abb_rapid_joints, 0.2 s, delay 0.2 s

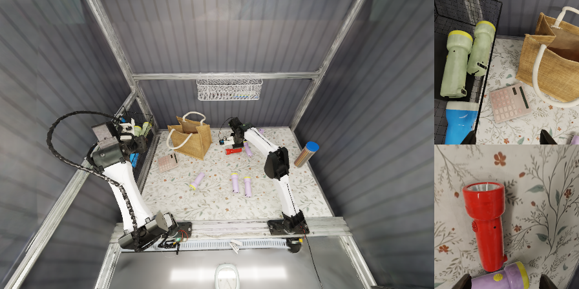R joints 27 136 131 -63 5 -72, 492 -64 110, 35 8 -93, 92 14 36, 50. L joints 29 72 99 -67 19 15, 296 409 387, 79 7 -60, 9 -100 0, 48. Camera -133 62 875, 63 0 -77, -2 -100 -1
T_ROB_R: MoveAbsJ [27.0,136.5,130.8,-63.4,5.3,-72.4], vmax, fine, tool0;
T_ROB_R: g_MoveTo 50.2;
T_ROB_L: MoveAbsJ [29.2,71.9,99.0,-66.5,19.4,14.7], vmax, fine, tool0;
T_ROB_L: g_MoveTo 47.7;

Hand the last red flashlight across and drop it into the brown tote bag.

T_ROB_R: MoveAbsJ [27.4,137.9,130.3,-64.6,5.3,-73.2], vmax, fine, tool0;
T_ROB_R: g_MoveTo 49.0;
T_ROB_L: g_MoveTo 47.4;
